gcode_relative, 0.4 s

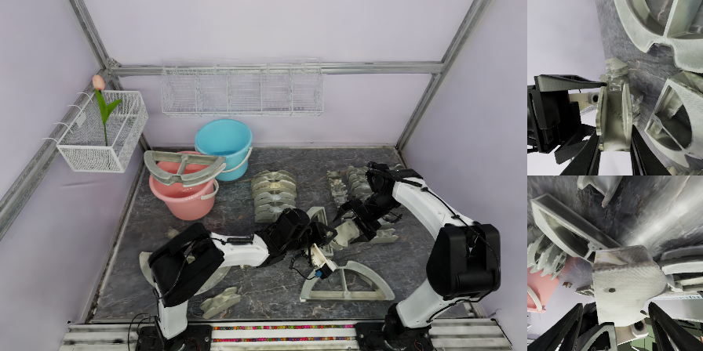R 268 -196 126, -10 52 -85, -80 -54 -24, 79. L 253 -149 123, 30 -87 -40, 7 44 -90, 32. Camera -122 62 864, 64 -1 -77, -1 -100 0

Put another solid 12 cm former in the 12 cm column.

T1 G91 G1 X-0.7 Y-20.5 Z42.7 A2.8 B-0.9 C-1.8 S79.8
T2 G91 G1 X6.6 Y1.8 Z-2.8 A-3.2 B6.8 C3.9 S0.0
